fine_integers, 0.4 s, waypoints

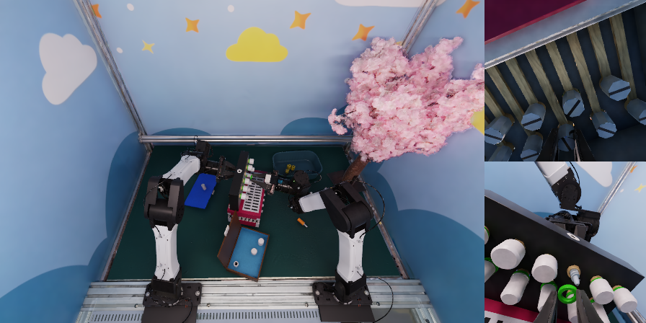R 386 4 189, 24 97 10, 84 -26 48, 20. L 406 67 199, -11 -98 -15, 93 -16 35, 17. Camera -131 65 903, 65 -1 -76, -1 -100 1
38600,415,18916,-10895,-14124,-18079,2004,40583,6689,19897,15500,9527,-9662,1657

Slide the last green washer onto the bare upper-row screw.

39261,360,19665,-10974,-13920,-18571,1400,40605,6707,19918,15501,9529,-9661,960
